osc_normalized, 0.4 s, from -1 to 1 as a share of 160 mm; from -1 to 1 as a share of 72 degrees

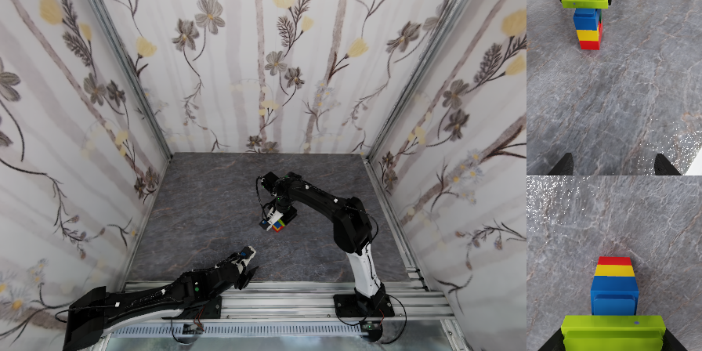R 316 -25 76, 0 -1 -100, 73 68 0, 62. L 136 102 60, 58 -60 -54, -72 -69 0, 60. Camera -125 67 899, 63 -2 -77, -1 -100 1

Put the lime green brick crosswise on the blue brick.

[-0.004, 0.002, 0.000, -0.001, 0.001, -0.107, -0.08, 0.000, 0.000, 0.000, 0.000, 0.000, 0.000, -0.27]
